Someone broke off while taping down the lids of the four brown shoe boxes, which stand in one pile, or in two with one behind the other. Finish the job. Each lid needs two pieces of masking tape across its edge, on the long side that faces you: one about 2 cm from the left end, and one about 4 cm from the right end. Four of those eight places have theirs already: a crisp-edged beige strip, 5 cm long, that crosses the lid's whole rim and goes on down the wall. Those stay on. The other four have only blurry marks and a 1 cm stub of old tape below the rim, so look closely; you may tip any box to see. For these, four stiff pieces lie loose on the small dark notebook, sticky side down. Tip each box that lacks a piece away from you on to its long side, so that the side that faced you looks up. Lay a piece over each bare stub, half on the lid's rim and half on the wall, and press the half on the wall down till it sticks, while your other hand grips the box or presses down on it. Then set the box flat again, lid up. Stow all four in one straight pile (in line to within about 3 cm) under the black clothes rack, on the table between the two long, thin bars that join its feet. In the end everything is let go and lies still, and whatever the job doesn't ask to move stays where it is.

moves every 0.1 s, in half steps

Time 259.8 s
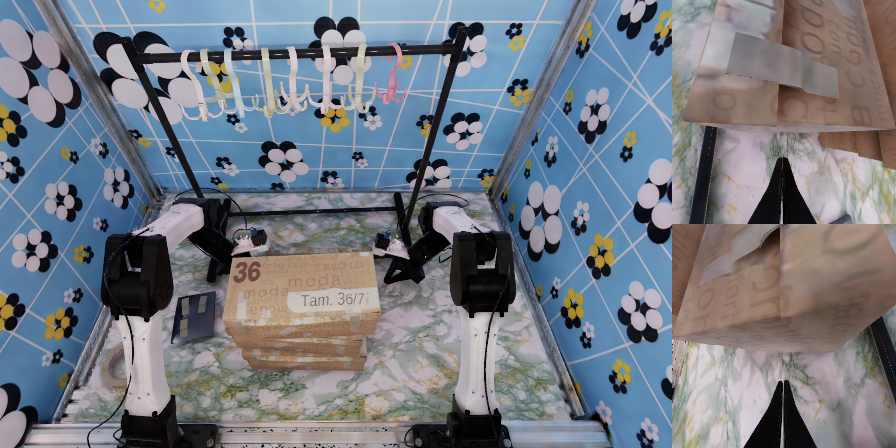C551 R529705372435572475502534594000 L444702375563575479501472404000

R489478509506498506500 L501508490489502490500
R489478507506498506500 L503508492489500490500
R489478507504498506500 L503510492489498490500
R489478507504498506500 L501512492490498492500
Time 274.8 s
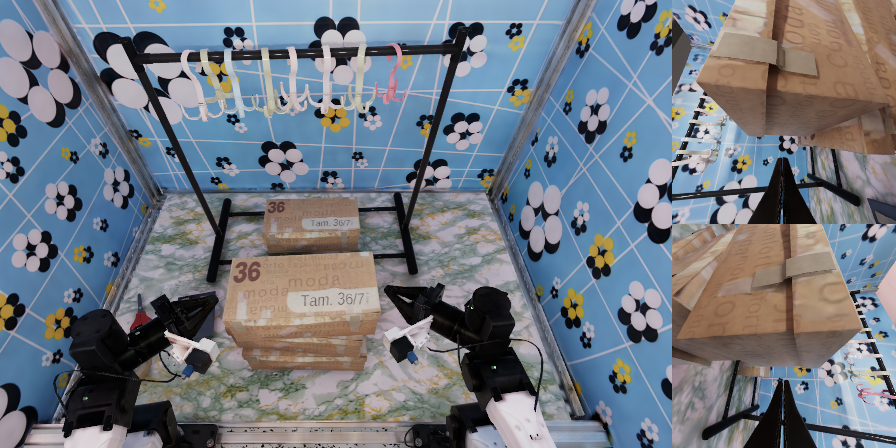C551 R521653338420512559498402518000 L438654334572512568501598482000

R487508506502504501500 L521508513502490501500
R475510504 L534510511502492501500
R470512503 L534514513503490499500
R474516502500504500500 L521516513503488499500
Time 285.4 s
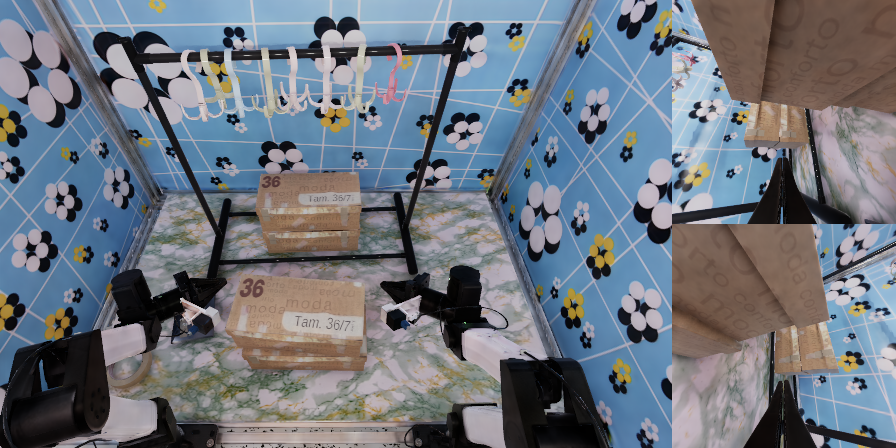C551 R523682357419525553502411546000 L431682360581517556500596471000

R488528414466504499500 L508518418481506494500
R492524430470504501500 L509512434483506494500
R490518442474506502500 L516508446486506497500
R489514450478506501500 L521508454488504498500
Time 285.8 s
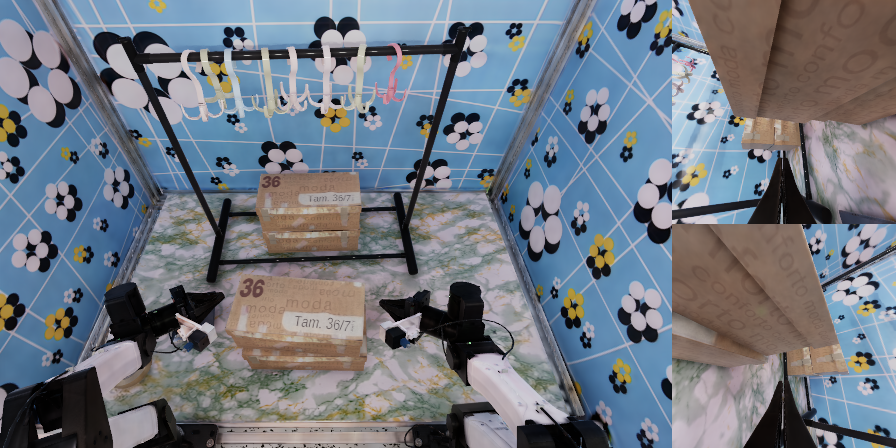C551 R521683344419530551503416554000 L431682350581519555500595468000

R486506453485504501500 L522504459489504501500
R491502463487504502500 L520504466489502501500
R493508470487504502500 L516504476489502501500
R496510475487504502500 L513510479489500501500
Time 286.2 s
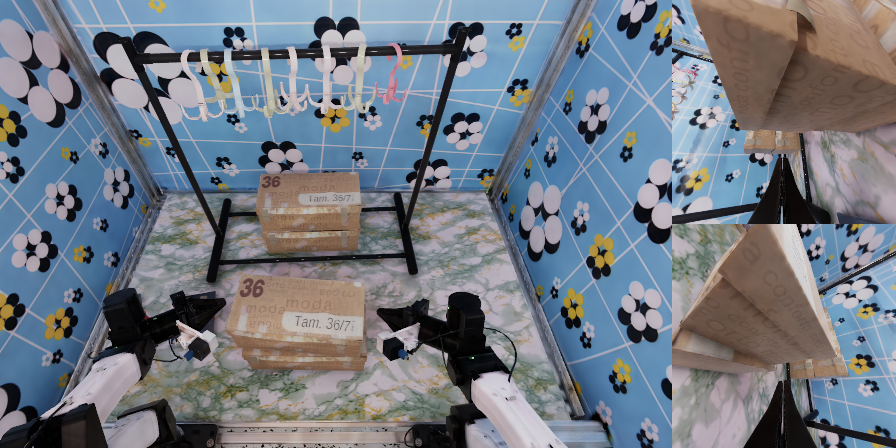C551 R520681339419530551503416554000 L433680345582519554499595468000

R495508477489504501500 L513512481489500501500
R494506479489504501500 L510510482491500501500
R494504479491502501500 L509508484491498501500
R496504480491502501500 L509508486491498501500
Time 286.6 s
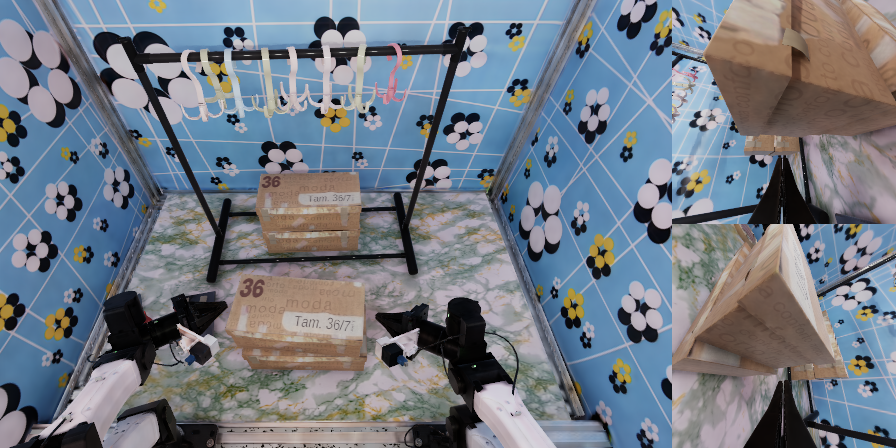C551 R519680336419529551504416554000 L435680343582520554498595469000

R497506484491504501500 L508510488491500501500
R497510489489504501500 L507512492489498501500
R500510494492502499500 L504512495489498501500
R501508498492502499500 L503510497490498499500
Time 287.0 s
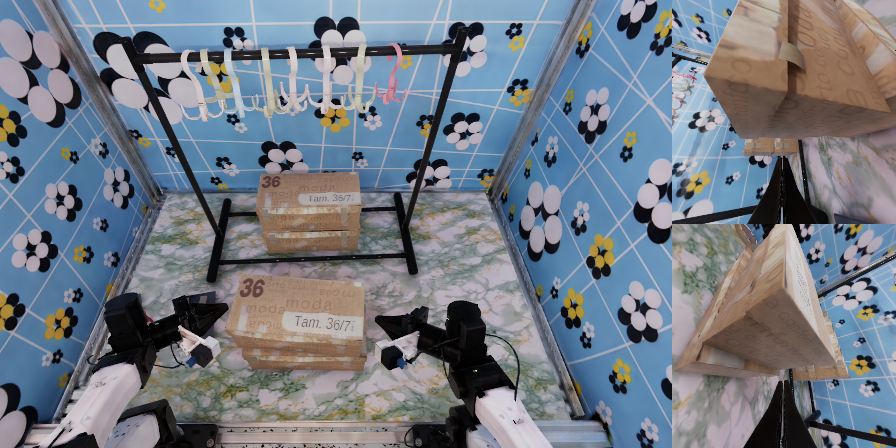C551 R518680334419530550504417556000 L435680342582521554497595468000

R501506498494502500500 L503510497490500499500
R499504497 L503510497492500499500
L503506497494500500500
hold
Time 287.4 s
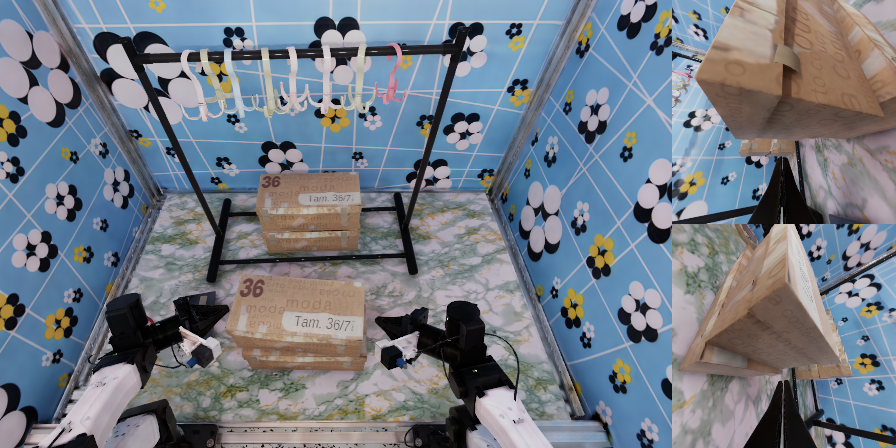C551 R518681334419531550504418558000 L436681342582522553497594465000

hold
hold
hold
L499496502
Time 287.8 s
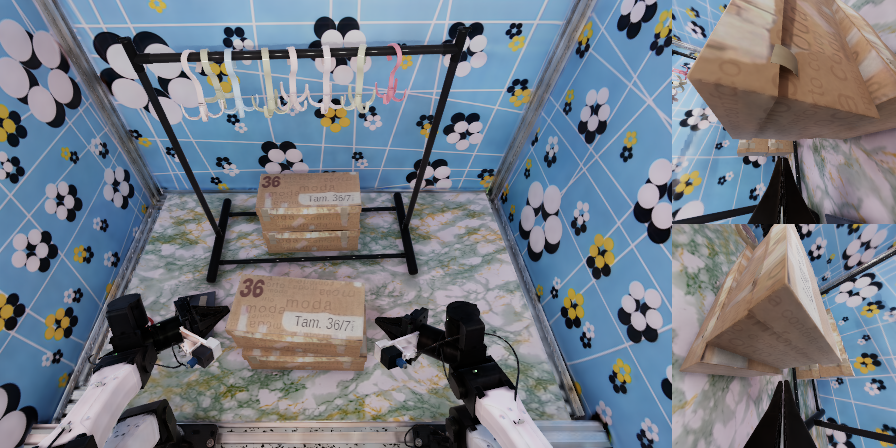C551 R518681334420531550505419558000 L436681342582523553497593464000

L499496502
L499496502
L499496502
L499496502
L499496502
L499494502
L499496502
L499496502
L499496502
L499496502
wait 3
R487498506502502501500 L511500499500498500500
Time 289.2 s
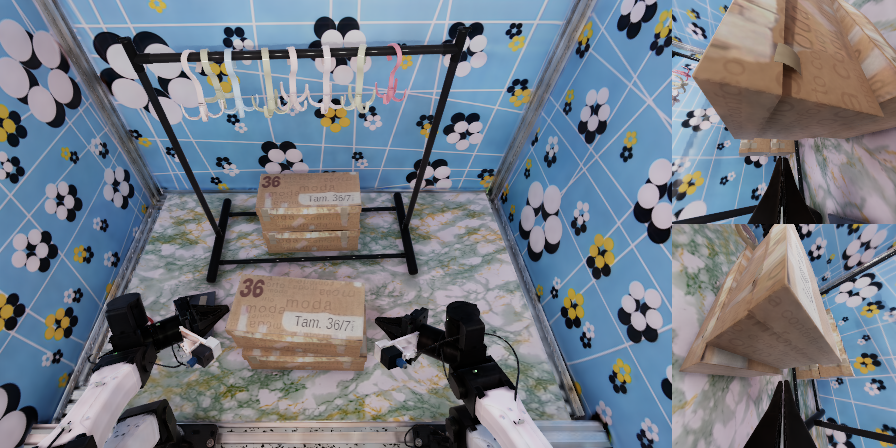C551 R518681334419531550505419558000 L436681342582523553497594465000

R473498512504506501500 L521500501500494500500
R464500513504504501500 L530506499498494499500
R466502514502506501500 L531514496494492498500
R477504513502508501500 L522520497491492497500
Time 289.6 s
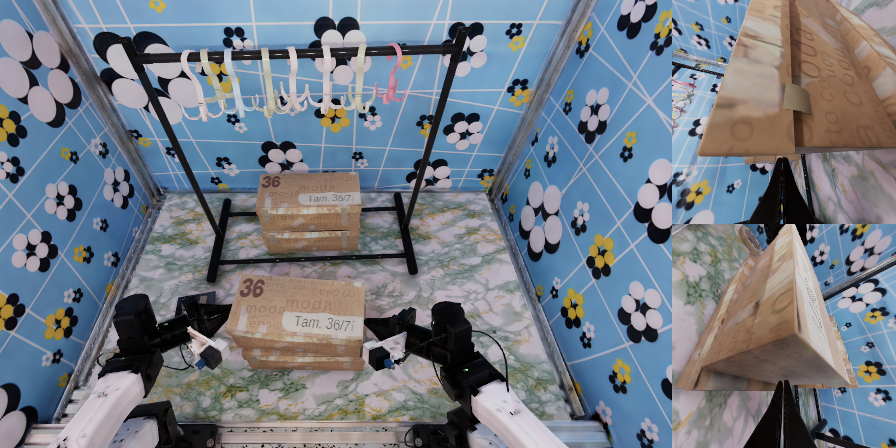C551 R512681334418532548502419558000 L442679341583521552495595469000

R484502510502508501500 L515520499491492497500
R486494504504502506500 L514518490491500495500
R482488492504492508500 L523516474490512492500
R473478479507480511500 L534512454487524489500
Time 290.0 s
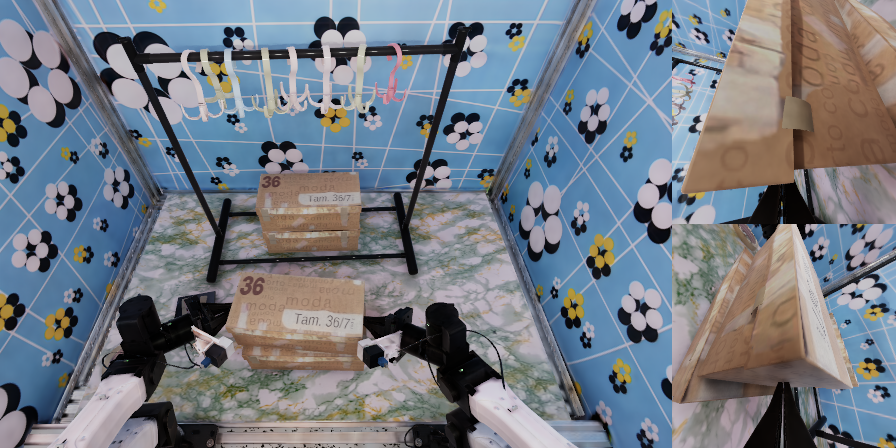C551 R511681335420532551504419558000 L442679342581521555496595469000

R465468467508470513500 L544510439486536485500
R465456467510470514500 L544500439486536485500
R463444467511470516500 L544492439486536485500
R463418471513468519500 L544464445490536486500
R463394477512466521500 L544440451492538487500
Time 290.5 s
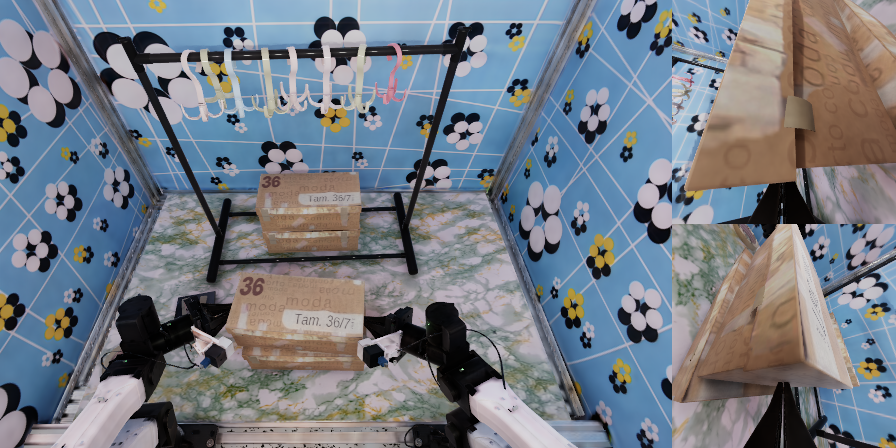C551 R511680335420533551504419559000 L442677342581522555496595468000

R463398477513466519500 L545442454494538487500
R463410473515466520500 L544462451494536485500
R463438465511466516500 L544490445490536486500
R462448462511466516500 L544500443490536486500
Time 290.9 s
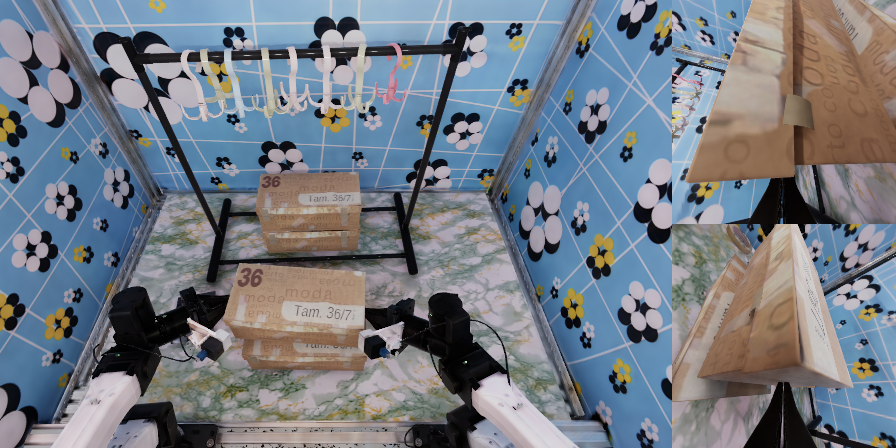C551 R511675337420532551505419559000 L442671343581521555496595470000

R461446464513466517500 L544498445490536486500
R461444464513466517500 L544496445492536487500
R461444464513466517500 L544498445492536487500
R461442464515466518500 L543496447492536487500
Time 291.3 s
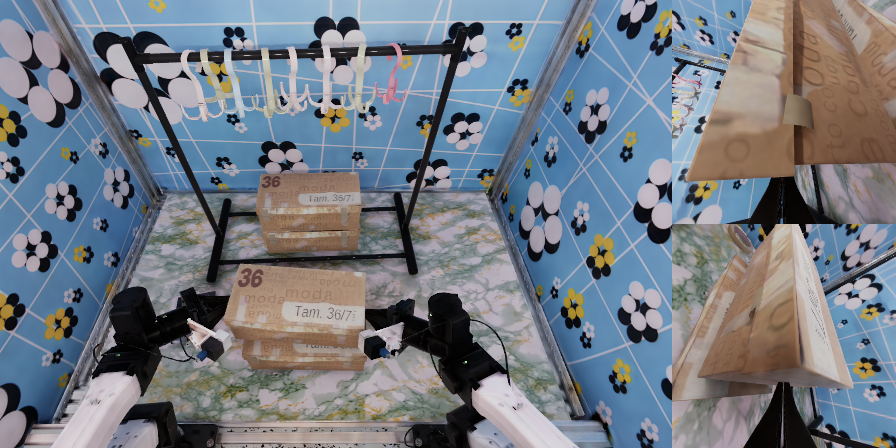C551 R511676336420532551505420559000 L442672343581521555496595469000

R461442466515466518500 L543496447492536487500
R461442466515466518500 L543496447494536487500
R460444468504462520500 L542504449477534488500
R458446469493458521500 L543514453462534487500
R458438482484456524500 L542508463449532487500
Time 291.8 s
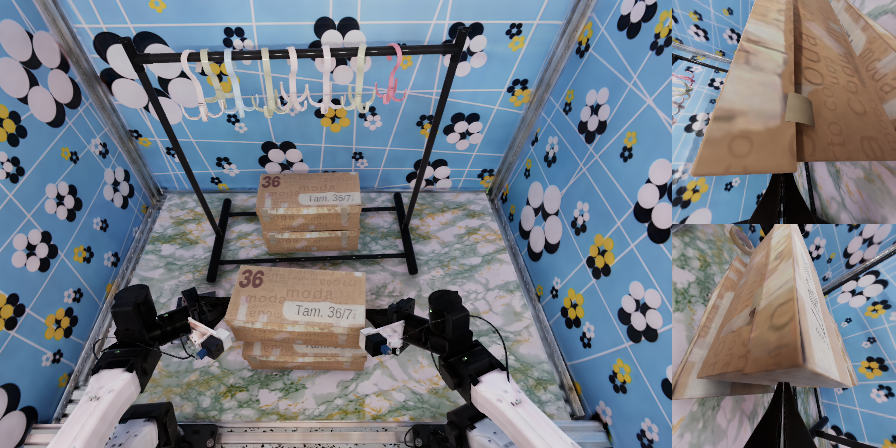C551 R511677337419535548505423564000 L442673343581525552496592461000

R457432490479454527500 L543500472445530488500
R456426498476456528500 L543490478447530489500
R456426500475458530500 L544484483449528487500
R454428499473458529500 L543484485450528486500
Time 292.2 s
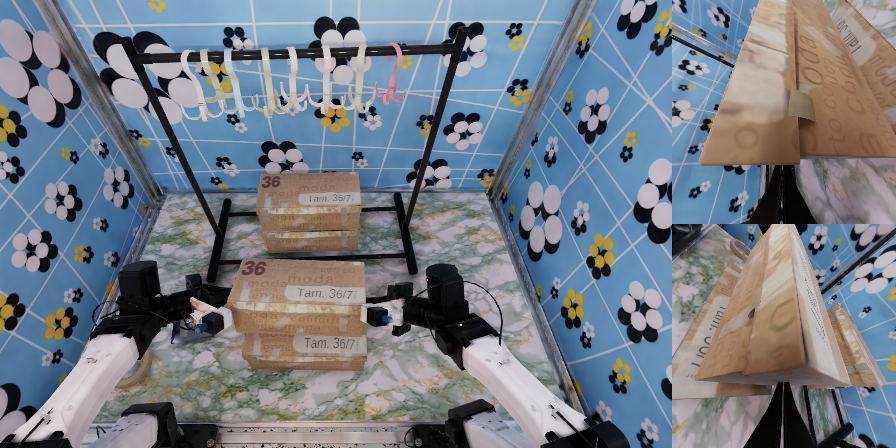C551 R511676344418541539506438578000 L442672349581537545496581441000

R454432499473460529500 L546488483450526486500
R453436501472460529500 L547488484448526485500
R453438501470462528500 L549488485448526485500
R453442501469462530500 L551488485447524482500
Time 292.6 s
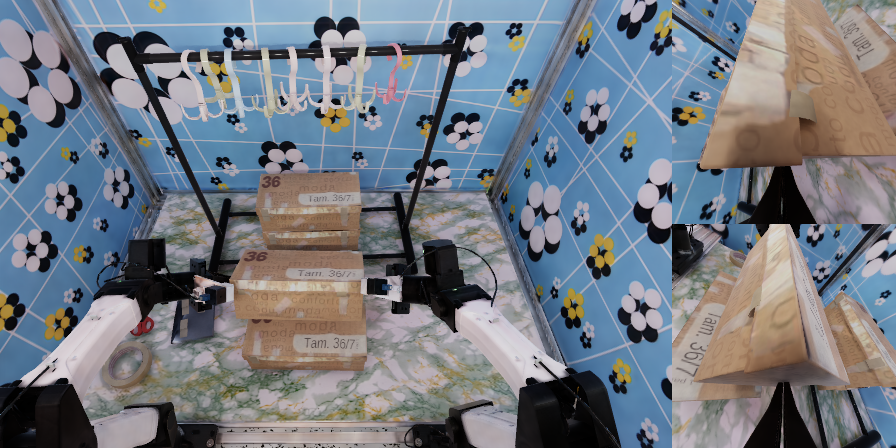C551 R511674352417546530507454589000 L442672356580547538495567426000

R451444501467462531500 L552488483445522482500
R452448499467464531500 L554490482446522480500
R449450500466464533500 L556488485444522479500
R450452498466466533500 L558492483444520479500
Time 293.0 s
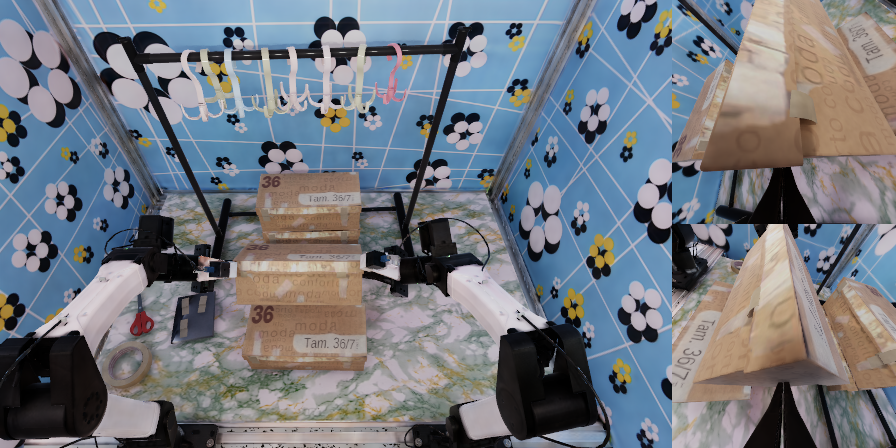C551 R511675360416550520507472596000 L442673363579554528495551414000

R448456498465466535500 L558492483444520479500
R448462498463468536500 L559498480444518477500
R447466495463470536500 L561500480442518477500
R447470493462472538500 L563504477442516477500
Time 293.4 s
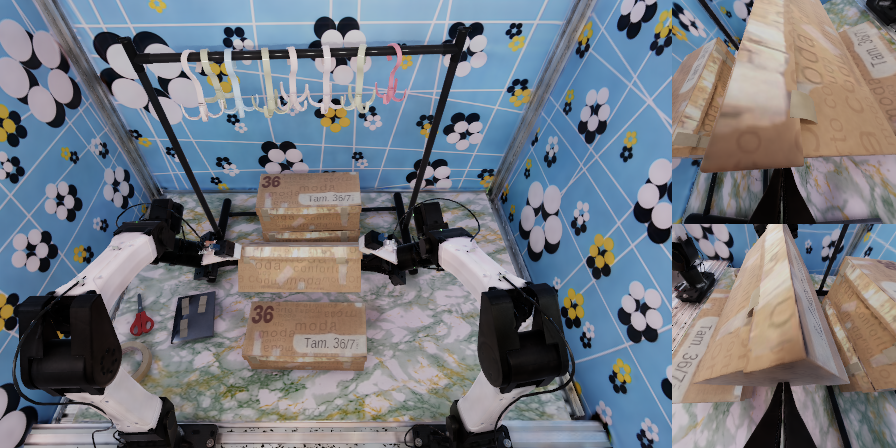C551 R511678366415552509506492599000 L442676369578560518496533406000

R448472491460474537500 L565506475442516477500
R446476491460474539500 L564508471442514477500
R445478488460476539500 L565510469441512476500
R446482484457480541500 L566512465441510476500
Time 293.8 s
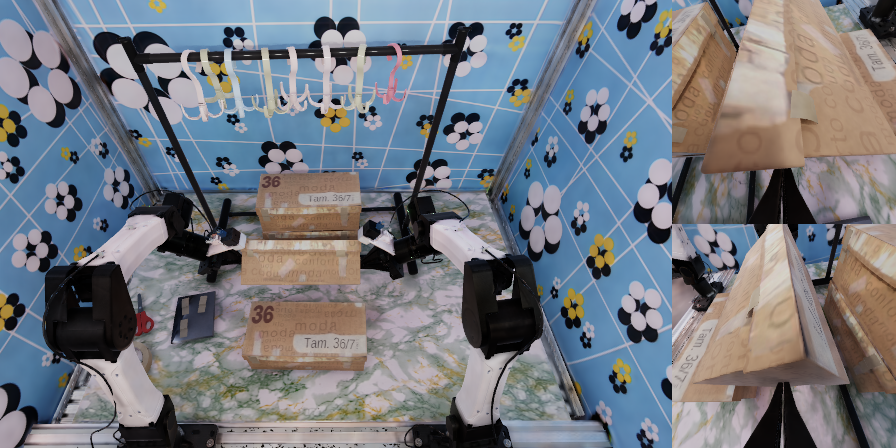C551 R510684370415553498504512599000 L442681373577563506497514401000

R445482482457482541500 L567512463441510474500
R445482482455484540500 L568510461441508474500
R444482484455488540500 L568510461441508474500
R445484482455490542500 L568510459441506476500
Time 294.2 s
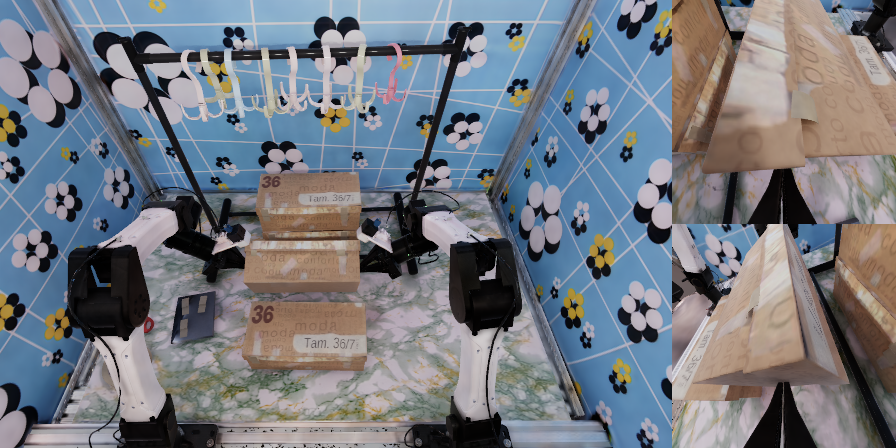C551 R510691372415551486503531595000 L442689374577563494498494400000

R446484480453492541500 L568508459439506475500
R444486484453494539500 L568510459439504475500
R444486486453498539500 L568510461441502476500
R443488487460500537500 L568514461449502477500
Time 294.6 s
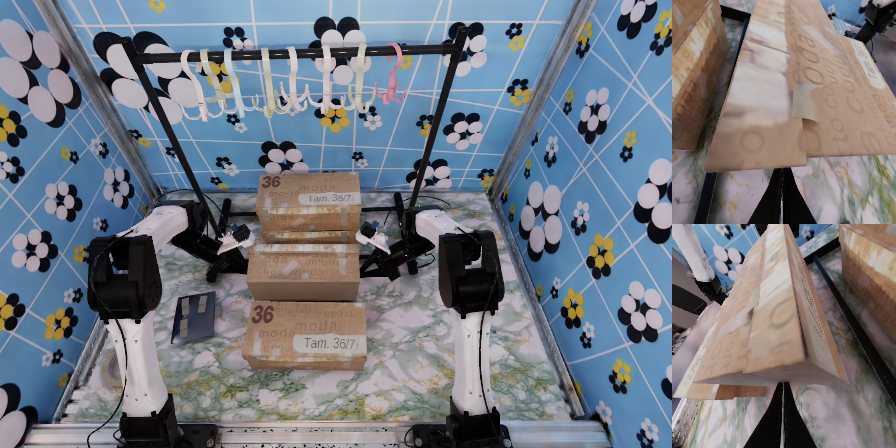C551 R511698372415547476502548588000 L442696374577561483499475403000

R442492491468502538500 L567516463456502475500
R448494491478502535500 L563518464467502479500
R452498492487502532500 L556522464472504482500
R463490496491504528500 L544514468479502487500
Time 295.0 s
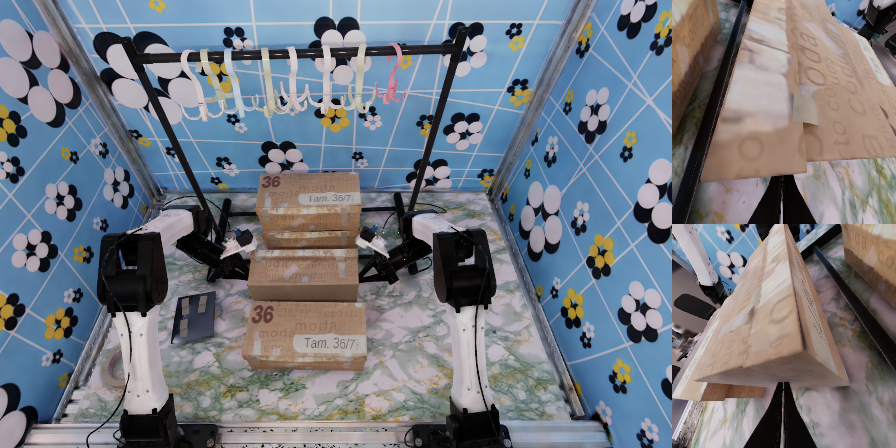C551 R510703372414544473501555584000 L441702373577561479499467405000

R474496496493504521500 L533512471482502490500
R484500497492504516500 L523508474485502493500
R495504496493504515500 L512510477487502496500
R505504497494504513500 L501510479490502499500
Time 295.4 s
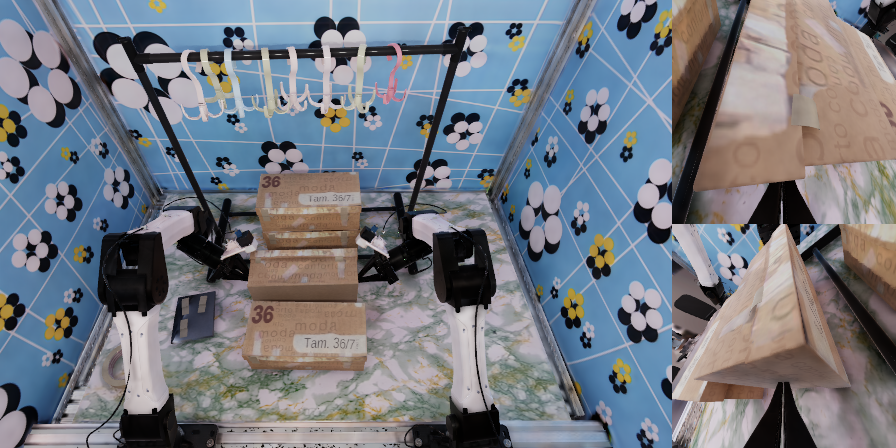C551 R510703372414543473501554584000 L441703374576561479500467405000

R513504498494504511500 L491508482492502499500
R516504497493502508500 L489508484491502501500
R516502495491502508500 L485506487493500502500
R518500496489504507500 L483502488493500502500
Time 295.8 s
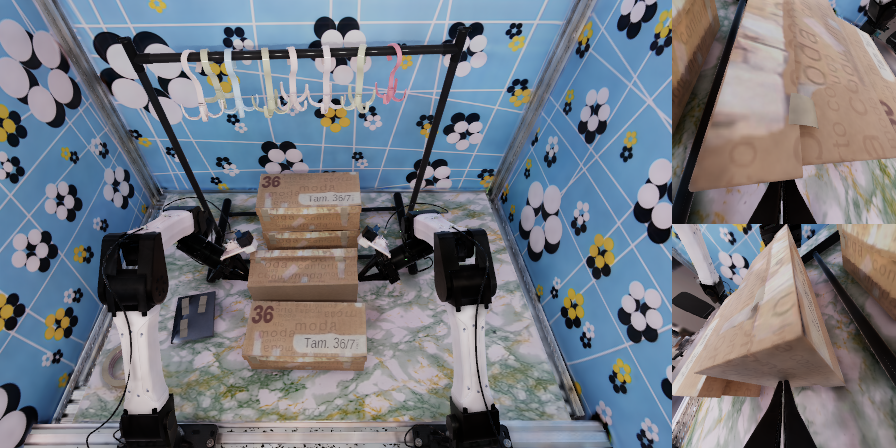C551 R511703373413542474499552586000 L441703374576561479499468405000

R520498492490504505500 L477500492496498501500
R520498492488504504500 L477498494
R520498492488502504500 L477496492496500501500
R518496491488502504500 L482494492
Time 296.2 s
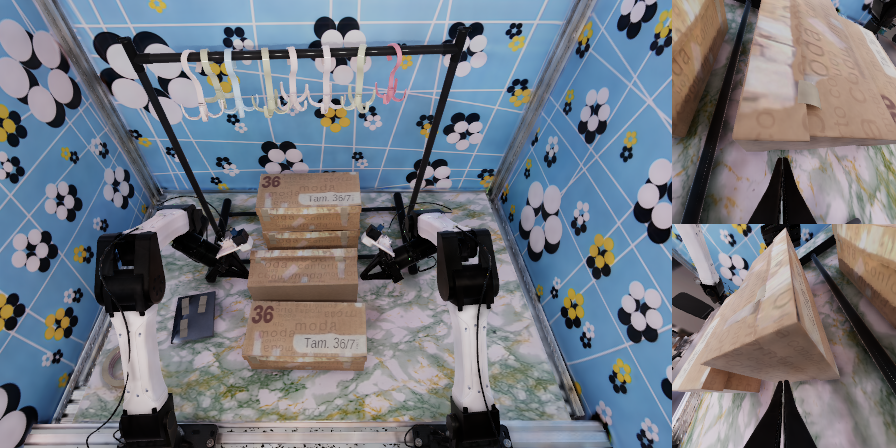C551 R513702374413542475500551586000 L438702376577562482500472404000

R516498490488502504500 L486498485491500501500
R511504487486502504500 L490502480489500501500
R509506486486502504500 L493504477487500500500
R507506485486502504500 L493504477487500500500
